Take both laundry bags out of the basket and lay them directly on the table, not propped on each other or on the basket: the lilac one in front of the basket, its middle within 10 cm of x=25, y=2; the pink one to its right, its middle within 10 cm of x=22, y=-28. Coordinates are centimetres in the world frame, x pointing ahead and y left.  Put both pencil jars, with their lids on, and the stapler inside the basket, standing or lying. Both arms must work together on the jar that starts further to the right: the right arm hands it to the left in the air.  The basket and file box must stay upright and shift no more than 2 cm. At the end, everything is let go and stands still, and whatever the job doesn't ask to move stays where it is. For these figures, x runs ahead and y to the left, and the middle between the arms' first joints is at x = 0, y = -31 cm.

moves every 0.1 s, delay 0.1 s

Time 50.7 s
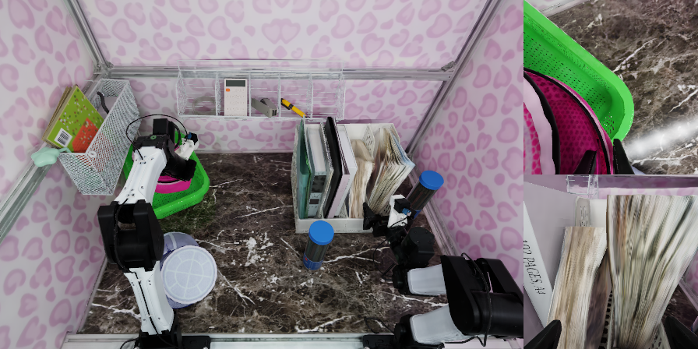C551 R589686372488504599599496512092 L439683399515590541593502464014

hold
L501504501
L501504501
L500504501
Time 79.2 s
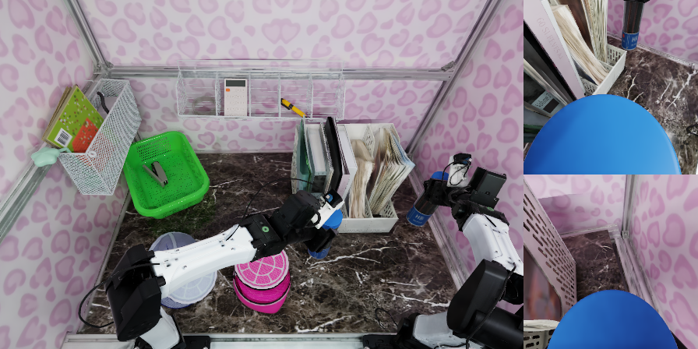C551 R632669377515554583598501481064 L543666343570556545553501415062

R497464484503496499490 L494488496
R497476493503496499490 L496486498
R498479499504496499490 L499481500502500497490
R500477502506497498490 L500479501503500496490
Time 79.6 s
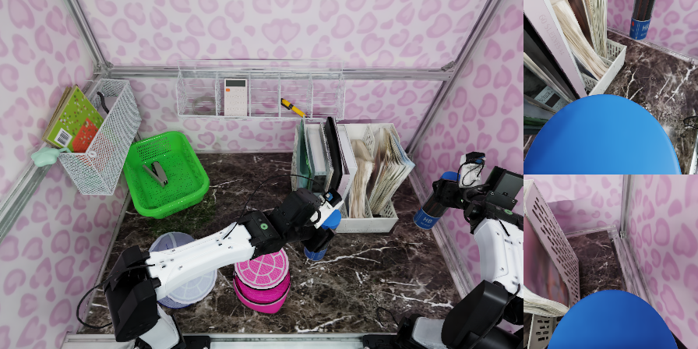C551 R631667372513557581598502482064 L541669342567561543553501415062

R501474504507497497490 L501478501503500496490
R502473504508498496490 L501479501503500496490
R502475504507498496490 L500483501502500496490
R501480503506499497490 L500492500
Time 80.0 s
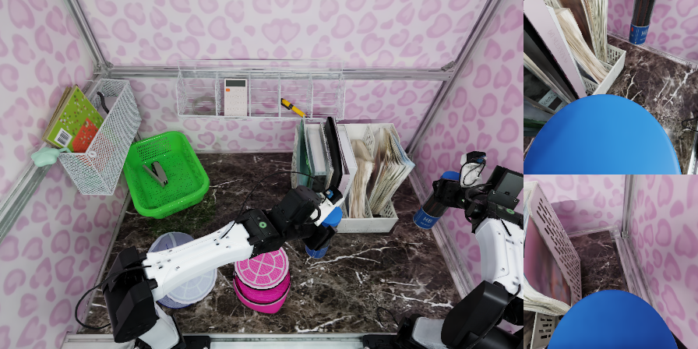C551 R631664372512556582599502484064 L542664343568558544553501415062

R501486503504499498490
R501492502503499498490 L501503501
R502497502 L501503501
R501499501 L501503501
